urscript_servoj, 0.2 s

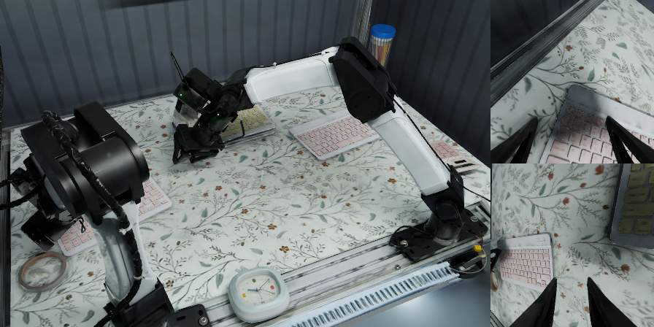R joints 48 134 109 -33 -3 42, 383 131 58, 31 44 -84, 18 -90 -40, 40. L joints 19 89 32 7 -3 -19, 333 428 25, 59 25 -77, 58 -80 18, 90. Camera -378 298 712, 69 -29 -66, -38 -92 0
servoj([0.8301, 2.3368, 1.9090, -0.5691, -0.0493, 0.7350]) # right
rq_move(143) # right
servoj([0.3324, 1.5500, 0.5568, 0.1189, -0.0528, -0.3387]) # left
rq_move(5) # left

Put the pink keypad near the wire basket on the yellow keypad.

servoj([0.8279, 2.3612, 1.9188, -0.5498, -0.0669, 0.7156]) # right
servoj([0.2305, 1.5752, 0.5378, 0.1366, -0.1042, -0.4070]) # left
rq_move(4) # left
